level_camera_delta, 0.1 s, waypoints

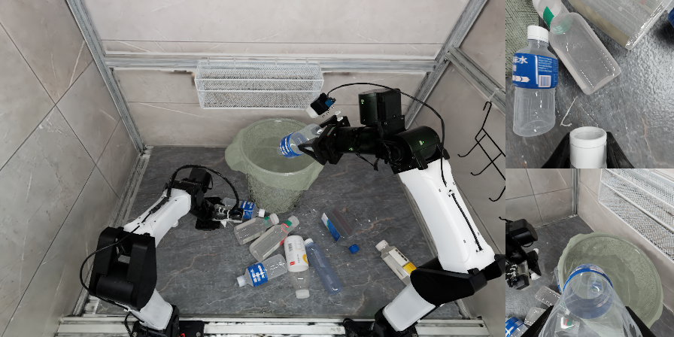R 149 447 478, -65 51 56, 59 -14 80, 61. L -95 775 424, 40 91 13, -14 20 -97, 29. Camera 874, 1 76 65, 100 -1 0

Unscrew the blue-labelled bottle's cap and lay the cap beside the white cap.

R500510540496519504460 L470510500498505520471
